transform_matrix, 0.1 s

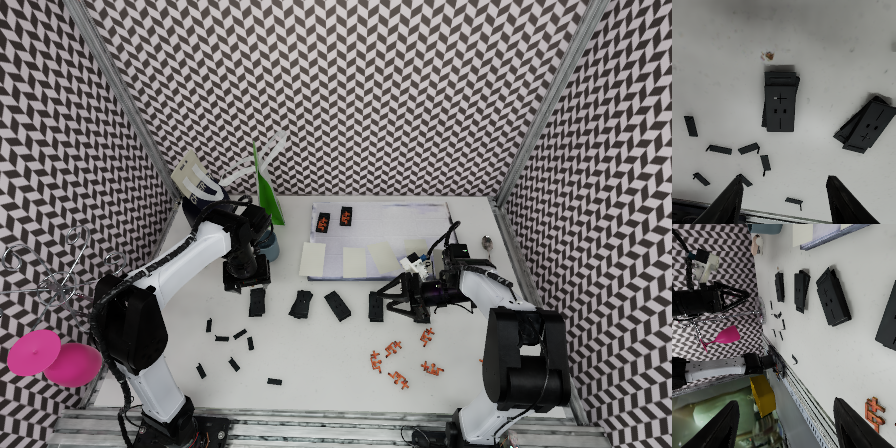R 280 -147 143, 0 92 -39, -2 -39 -92, 65. L 310 191 121, -1 1 -100, 28 -96 -1, 61. Camera -102 -61 881, 64 5 -77, 6 -100 -2
right matrix: 1.000 -0.018 0.001 0.280 -0.008 -0.394 0.919 -0.147 -0.016 -0.919 -0.394 0.143; gripper: 0.065
left matrix: 0.960 0.278 -0.010 0.310 0.278 -0.960 0.010 0.191 -0.007 -0.013 -1.000 0.121; gripper: 0.061

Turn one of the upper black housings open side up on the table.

left matrix: 0.961 0.276 -0.006 0.310 0.276 -0.961 0.013 0.192 -0.002 -0.014 -1.000 0.116
